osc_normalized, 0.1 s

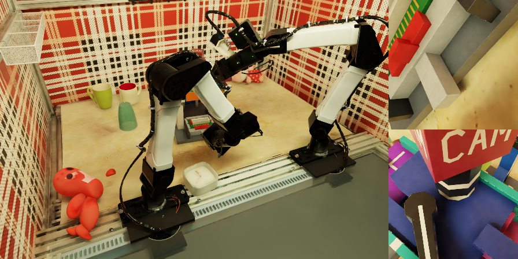R 284 -21 252, 69 41 -59, 50 -86 -1, 31. L 181 44 43, 79 3 -62, -53 -47 -70, 0. Camera -517 394 640, 75 -32 -58, -39 -92 0

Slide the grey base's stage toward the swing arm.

[0.000, 0.000, 0.000, 0.000, 0.000, 0.000, 0.35, 0.019, -0.003, -0.013, 0.000, 0.000, 0.000, 1.00]
